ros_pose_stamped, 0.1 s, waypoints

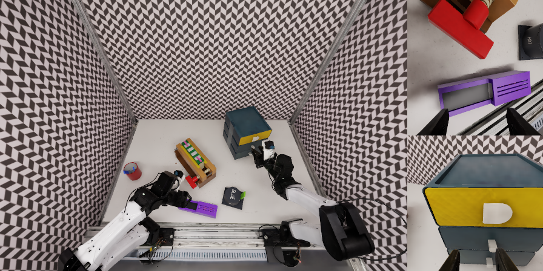R 369 -205 181, 91 35 -20, 35 -94 -1, 39. L 146 160 110, 26 -48 -84, -30 -87 40, 60. Camera -112 61 901, 62 1 -78, 1 -100 -1
right_pose: {position: {x: 0.3691, y: -0.2048, z: 0.1810}, orientation: {x: -0.764, y: -0.138, z: -0.620, w: 0.116}}
right_gripper: {position: 0.0387}
left_pose: {position: {x: 0.1457, y: 0.1595, z: 0.1103}, orientation: {x: 0.951, y: -0.120, z: 0.167, w: 0.230}}
left_gripper: {position: 0.0598}

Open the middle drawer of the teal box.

right_pose: {position: {x: 0.3741, y: -0.2289, z: 0.1242}, orientation: {x: -0.772, y: -0.122, z: -0.616, w: 0.097}}
right_gripper: {position: 0.0378}
left_pose: {position: {x: 0.1359, y: 0.1654, z: 0.1090}, orientation: {x: 0.969, y: 0.137, z: 0.033, w: 0.202}}
left_gripper: {position: 0.0664}
